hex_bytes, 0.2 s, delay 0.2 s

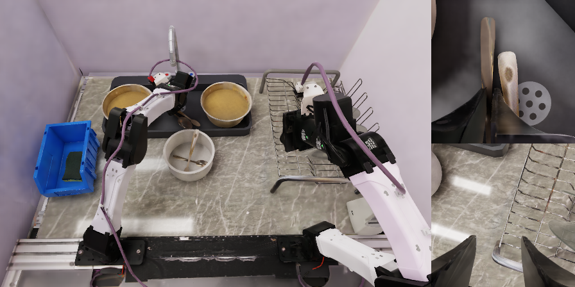R 219 582 382, -23 65 73, 96 1 29, 50. L -175 833 668, -46 70 54, 71 -7 70, 9. Camera 860, 2 86 52, 100 -2 0

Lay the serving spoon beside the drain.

80080080080080080064C8037FD7FC800800800FFF
